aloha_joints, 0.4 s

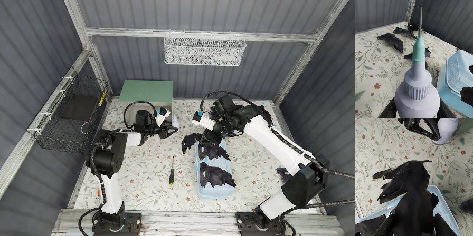R joints 28 93 88 -62 -21 -28, 296 -70 221, 14 50 -85, 89 -44 -11, 46. L joints -13 113 58 29 57 3, 420 64 129, 28 -93 -24, -88 -35 33, 43. Camera -114 58 877, 62 -1 -78, -1 -100 1
[-0.223, 1.974, 1.020, 0.504, 1.003, 0.044, 0.48, 0.495, 1.617, 1.539, -1.078, -0.364, -0.494, 0.51]

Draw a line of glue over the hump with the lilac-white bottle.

[-0.239, 2.107, 0.939, 0.894, 0.946, 0.259, 0.42, 0.123, 1.865, 1.684, -1.118, -1.035, -0.883, 0.38]
